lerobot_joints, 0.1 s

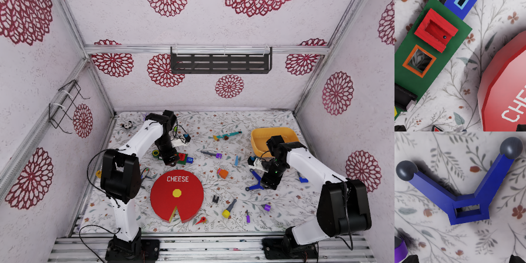R joints 7 88 60 -61 -2 -49, 256 -264 79, 2 2 -100, 84 -54 1, 73. L joints -17 112 97 -73 4 45, 357 184 114, 1 -7 -100, -89 -46 2, 87. Camera -129 61 885, 64 -1 -77, -1 -100 0
{"right_j1.pos": 7.4, "right_j2.pos": 87.9, "right_j3.pos": 60.0, "right_j4.pos": -61.4, "right_j5.pos": -1.8, "right_j6.pos": -49.0, "right_grip.pos": 84, "left_j1.pos": -17.2, "left_j2.pos": 112.3, "left_j3.pos": 96.5, "left_j4.pos": -73.1, "left_j5.pos": 3.8, "left_j6.pos": 44.9, "left_grip.pos": 100}

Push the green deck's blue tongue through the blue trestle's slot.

{"right_j1.pos": 5.5, "right_j2.pos": 90.3, "right_j3.pos": 57.3, "right_j4.pos": -55.4, "right_j5.pos": -3.5, "right_j6.pos": -63.2, "right_grip.pos": 83, "left_j1.pos": -17.4, "left_j2.pos": 122.3, "left_j3.pos": 103.8, "left_j4.pos": -69.4, "left_j5.pos": 7.6, "left_j6.pos": 70.3, "left_grip.pos": 100}
